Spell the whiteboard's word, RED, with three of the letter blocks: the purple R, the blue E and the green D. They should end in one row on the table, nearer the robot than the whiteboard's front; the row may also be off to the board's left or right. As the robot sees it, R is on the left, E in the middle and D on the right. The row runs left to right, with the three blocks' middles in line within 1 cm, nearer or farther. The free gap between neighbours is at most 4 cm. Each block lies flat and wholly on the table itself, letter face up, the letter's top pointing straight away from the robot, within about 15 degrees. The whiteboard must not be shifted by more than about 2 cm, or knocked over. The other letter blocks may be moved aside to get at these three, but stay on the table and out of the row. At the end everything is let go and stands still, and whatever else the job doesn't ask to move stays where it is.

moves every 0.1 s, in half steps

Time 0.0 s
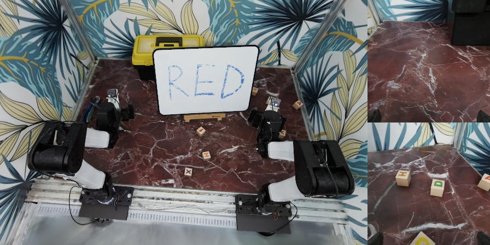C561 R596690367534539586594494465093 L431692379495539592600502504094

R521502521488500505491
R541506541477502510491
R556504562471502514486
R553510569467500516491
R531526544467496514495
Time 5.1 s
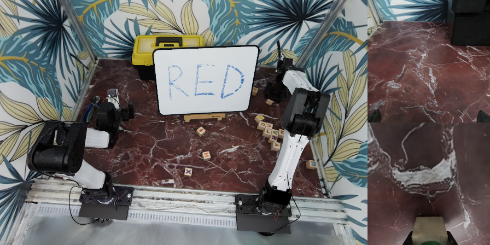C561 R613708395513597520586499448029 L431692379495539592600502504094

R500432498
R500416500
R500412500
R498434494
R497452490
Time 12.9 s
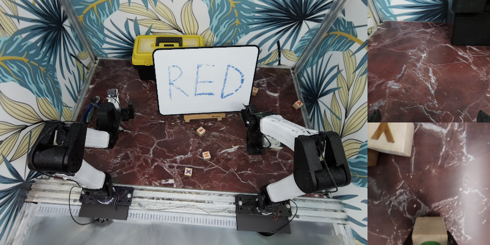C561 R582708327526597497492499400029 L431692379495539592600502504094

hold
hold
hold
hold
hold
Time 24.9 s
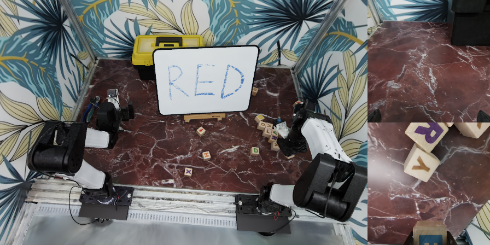C561 R609694320520598495592483536029 L431692379495539592600502504094

R416510508495450546490
R414510508497450546490
R416508508499450546490
R414508508501450546490
R414506510503448546490
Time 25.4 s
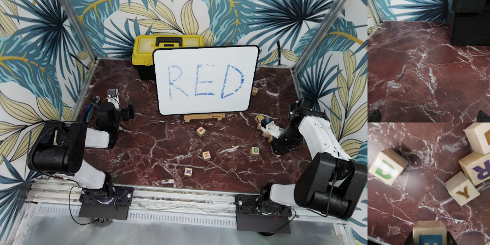C561 R598694322502600498580499560028 L431692379495539592600502504094

R414504510503448546490
R414502510505450546490
R414502508507450546490
R412500506509450547490
R412500506511450547490
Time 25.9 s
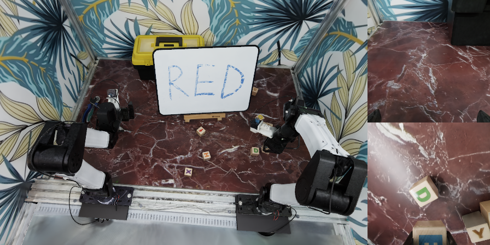C561 R587694325484599500559509580028 L431692379495539592600502504094

R412500506513450547490
R412500506515452547490
R412504506517452547490
R412508506519454547490
R414514504519454547490
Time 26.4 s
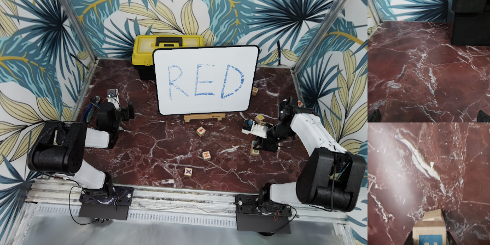C561 R577694328466594503534509594028 L431692379495539592600502504094

R416518502521454547490
R428522501523458545490
R436526500523460543490
R450526499516470535490
R460526499512480529490
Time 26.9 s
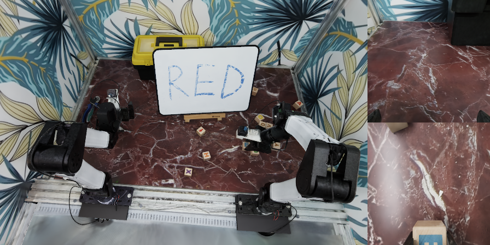C561 R569699329452588504512502599028 L431692379495539592600502504094

R468526496508488524490
R471526492503494520490
R473518492501496518490
R475516490499496518490
R475516490499496518490
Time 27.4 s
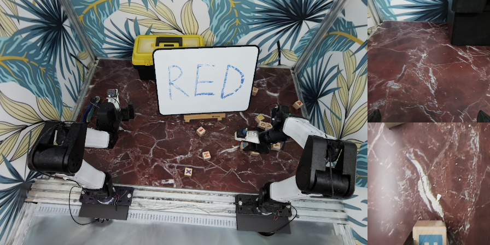C561 R569703330451587506509499600028 L431692379495539592600502504094

R473520486497496518490
R473522484497496518490
R473520486497496518490
R473518486497496518490
R473512486497496518490
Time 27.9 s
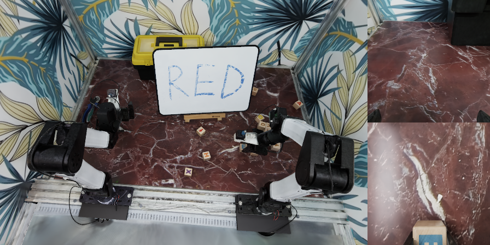C561 R569707330451587505509499600028 L431692379495539592600502504094

R473506486497498518490
R473502484497498518490
R473502482495498518490
R473502480495498518490
R473502482495498518490
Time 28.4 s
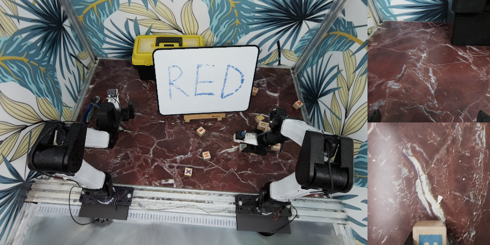C561 R568708330449586506509499600028 L431692379495539592600502504094

R477500484495498516490
R481498491499498514490
R488496497501498510490
R494496496
R498498500
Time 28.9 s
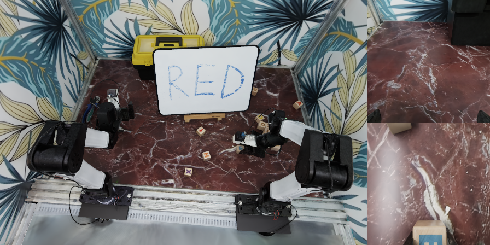C561 R565708328443582504508500600028 L431692379495539592600502504094

hold
hold
hold
R502500498498500498534
R502500500498500498534
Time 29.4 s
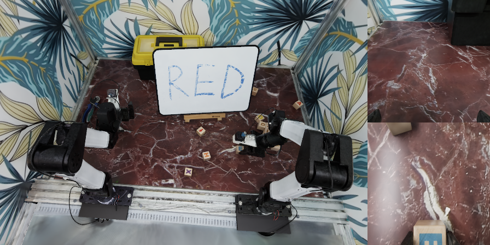C561 R565707328443582504508500600046 L431692379495539592600502504094

R502500500498500498528
hold
hold
hold
hold
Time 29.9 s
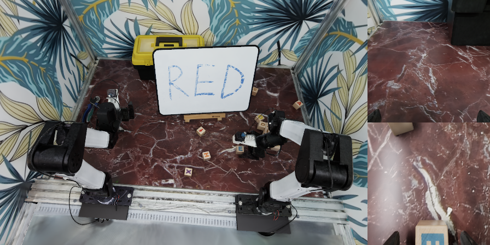C561 R565708328443582503508501600061 L431692379495539592600502504094

R502488504
R502476502
R502464502
R502454500
R514444501497506490500
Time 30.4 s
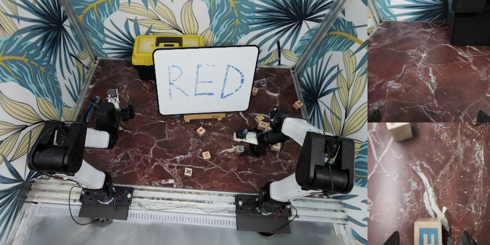C561 R565702329443582504508501600061 L431692379495539592600502504094

R524436500491512481500
R542446503484522471500
R556458504478530467500
R568478503474538466500
R574488503474542466500
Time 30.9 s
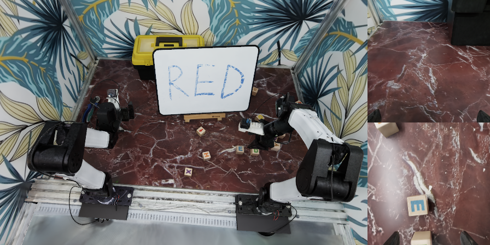C561 R573693333457590505521505598061 L431692379495539592600502504094

R581496507474546466500
R583500508474546468500
R581500511478548469500
R581500513480550471500
R573498511482552473500
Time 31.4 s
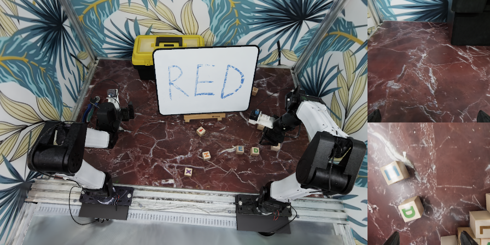C561 R586692335473596502545511588061 L431692379495539592600502504094

R567498514484554475500
R559500510486554477500
R555502508488556477500
R549504509489556479500
R545506511491558479500
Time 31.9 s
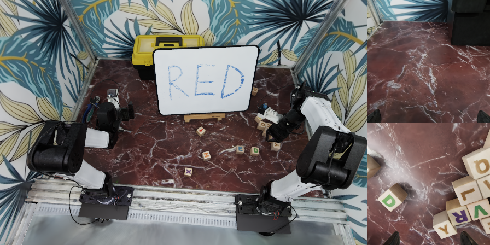C561 R596692337486599499574511567061 L431692379495539592600502504094

R541508513493558480500
R539510511495560480500
R533506514499544484500
R529508516503542486500
R527510518505540486500
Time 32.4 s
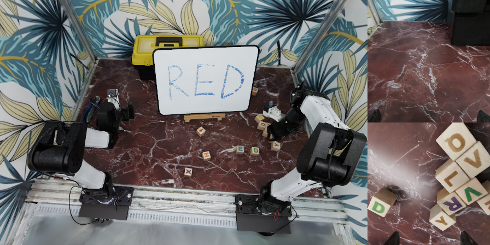C561 R600693338493600496590508544061 L431692379495539592600502504094

R527512518505540486500
R523518514503540486500
R519522511501542488500
R517526507501542488500
R512520505501532490500
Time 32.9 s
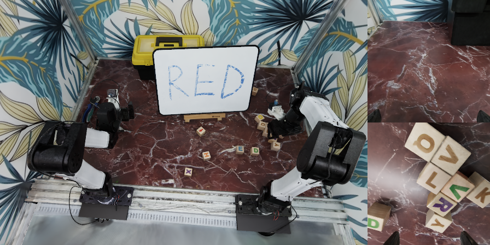C561 R602695339496600497597504522061 L431692379495539592600502504094

R512514505503520492500
R513510507503512492500
R511510507504508494500
R508510505504506494500
R508510505504504494500
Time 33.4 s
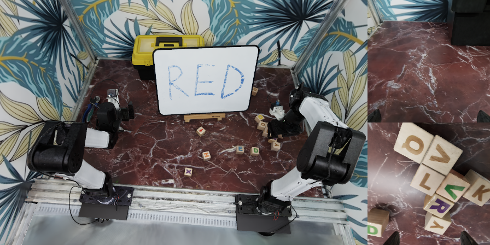C561 R602696339498600498599502516061 L431692379495539592600502504094

R508508503
R506502506
R504500504
hold
hold
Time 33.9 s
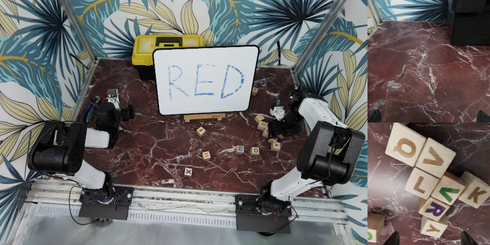C561 R603697340500600499599500515061 L431692379495539592600502504094

hold
hold
R502508498500504500500
R504516496500506502500
R506524496500510500500
R506524500500512500500
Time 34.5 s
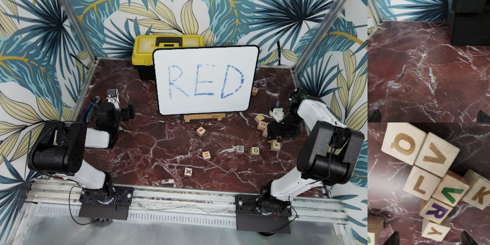C561 R603699339500600498599500513061 L431692379495539592600502504094

R508526503500512500500
R508526503500514500500
R506528502500512500500
R504528502500510500500
R504526504502506500500
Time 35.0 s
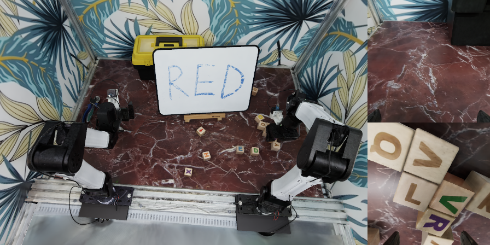C561 R603704338500600498600500507061 L431692379495539592600502504094

R504526504
R504526504
R504528506
R505520508500512500495
R505512510500520500495
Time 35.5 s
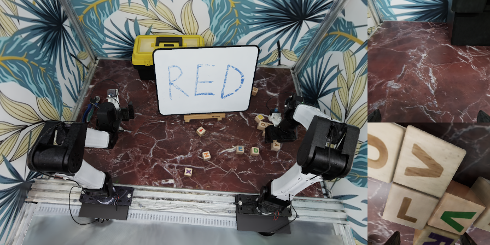C561 R604709338500600498600500505058 L431692379495539592600502504094

R503506512500528500491
R503502512502532500494
R503502514502534500500
R503500518502534500500
R503498516502536500495
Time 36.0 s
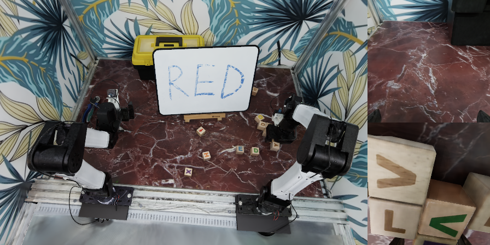C561 R604710339500600498599500488051 L431692379495539592600502504094

R503496516502540500495
R503494516504542500500
R503494516504544500500
R503494514502532500500
R503494514502520500500
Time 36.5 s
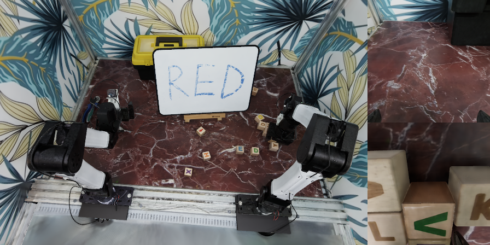C561 R604710339499600497593500464047 L431692379495539592600502504094

R503494514502510500460
R503496514502506500460
R503496512502502500472
R503498508502500500472
R500496506502500500472
